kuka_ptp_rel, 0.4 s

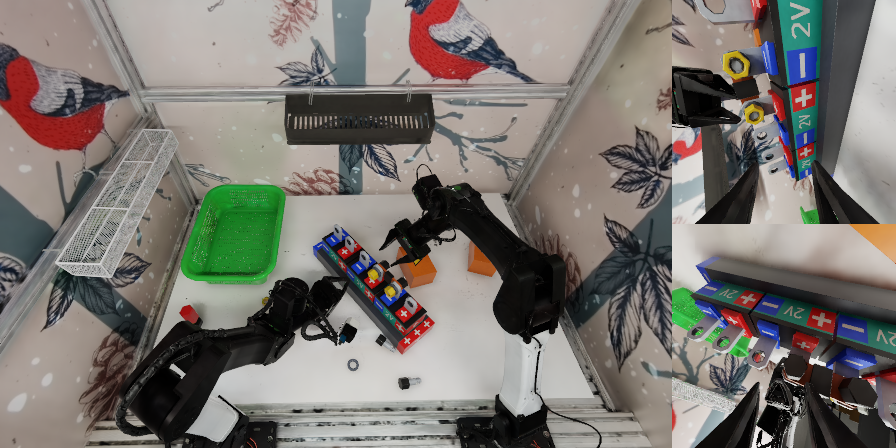R joints 19 118 111 -73 -39 68, 376 -72 172, -8 63 -77, -74 -55 -38, 42. L joints -33 84 26 40 13 106, 312 50 125, 64 -70 -32, -8 36 -93, 50. Camera -111 72 887, 64 -1 -77, -2 -100 0

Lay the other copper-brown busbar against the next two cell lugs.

R: PTP_REL {A1 4.03, A2 -2.72, A3 6.36, A4 -4.83, A5 11.79, A6 -6.50}
R: GRIP(35.7)
L: PTP_REL {A1 2.69, A2 -5.42, A3 5.30, A4 -22.43, A5 -1.97, A6 -6.59}
L: GRIP(49.9)
